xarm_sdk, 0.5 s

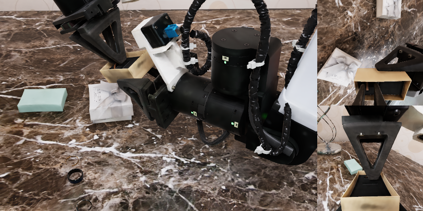R 266 46 110, 61 78 -11, 78 -59 20, 46. L 289 77 132, -12 -48 -87, -60 -66 45, 14. Camera -146 9 397, 76 0 -65, 0 -100 -1
right.set_servo_cartesian([266.3, 46.1, 109.7, 117.8, -76.6, 114.7])
right.set_gripper_position(411)
left.set_servo_cartesian([289.0, 76.8, 132.4, 152.9, -12.4, -36.2])
left.set_gripper_position(125)

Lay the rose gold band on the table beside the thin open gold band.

right.set_servo_cartesian([266.2, 46.1, 109.4, 118.0, -76.6, 114.5])
right.set_gripper_position(391)
left.set_servo_cartesian([285.9, 78.8, 125.6, 152.8, -12.0, -36.1])
left.set_gripper_position(133)
